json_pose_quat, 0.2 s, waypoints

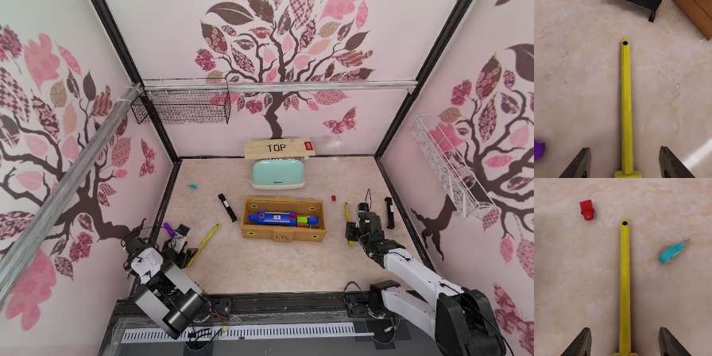R 276 -293 68, 70 -9 -70, -13 -99 0, 52. L 204 373 69, 60 -37 -71, -53 -85 0, 52. Camera -128 71 888, 64 -1 -77, -2 -100 -1
{"right": {"position": [0.276, -0.293, 0.068], "rotation": [0.026, 0.921, -0.060, 0.384], "gripper": 0.052}, "left": {"position": [0.204, 0.373, 0.069], "rotation": [0.106, 0.890, -0.253, 0.364], "gripper": 0.052}}

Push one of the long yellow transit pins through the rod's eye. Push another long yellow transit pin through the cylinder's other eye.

{"right": {"position": [0.286, -0.295, 0.046], "rotation": [0.024, 0.921, -0.061, 0.384], "gripper": 0.038}, "left": {"position": [0.211, 0.368, 0.045], "rotation": [0.108, 0.892, -0.249, 0.362], "gripper": 0.038}}
